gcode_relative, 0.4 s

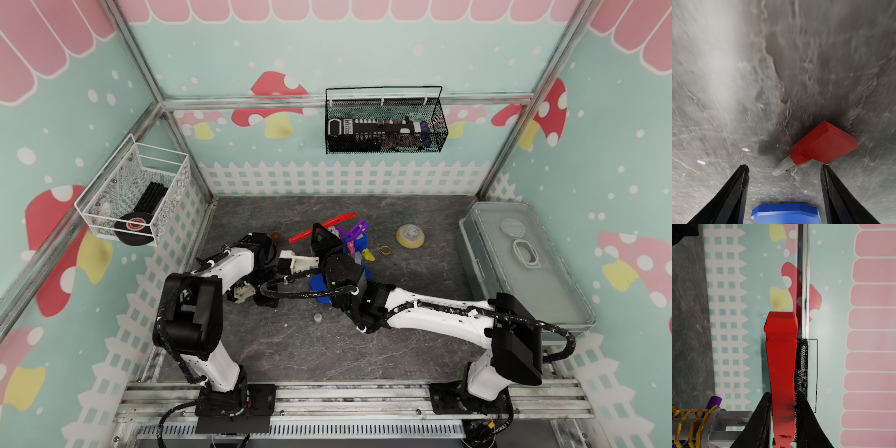R 313 87 326, 95 32 0, 0 0 100, 17. L 282 242 28, 0 -16 -99, 98 22 -3, 55. Camera -115 47 883, 63 -1 -78, -1 -100 0

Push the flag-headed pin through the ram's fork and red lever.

T1 G91 G1 X0.0 Y0.0 Z0.0 A0.0 B0.0 C0.0 S3.6
T2 G91 G1 X10.3 Y22.0 Z10.1 A-3.4 B1.8 C0.2 S55.3
